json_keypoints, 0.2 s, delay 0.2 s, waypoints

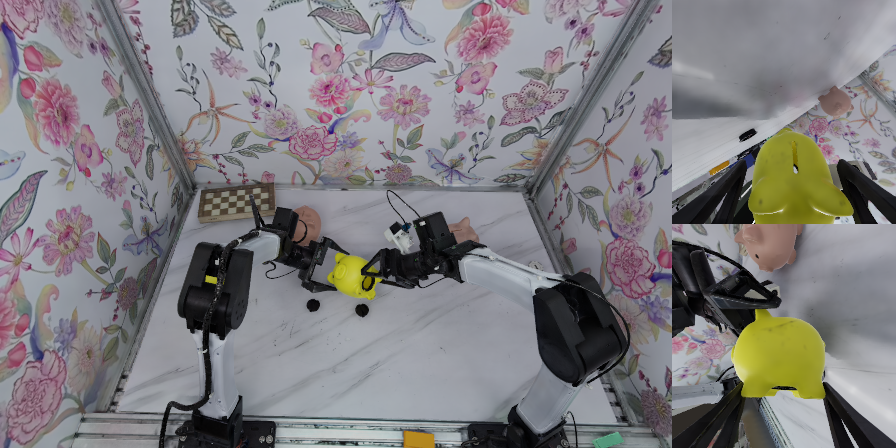R 333 -16 121, 12 78 -61, 18 -62 -76, 76. L 376 75 76, -2 -87 -50, 77 -33 55, 94. Camera -136 62 884, 64 2 -77, 1 -100 -1
{"right": {"points": [318.9, -110.2, 193.8, 324.7, 13.7, 157.4, 342.1, -45.9, 84.1]}, "left": {"points": [377.8, 178.7, 135.6, 419.4, 56.0, 106.5, 332.0, 93.6, 44.5]}}

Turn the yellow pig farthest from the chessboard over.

{"right": {"points": [318.5, -110.2, 193.7, 325.1, 11.7, 154.8, 341.7, -43.9, 86.6]}, "left": {"points": [376.7, 168.5, 140.8, 419.6, 46.2, 112.3, 335.0, 84.3, 47.1]}}
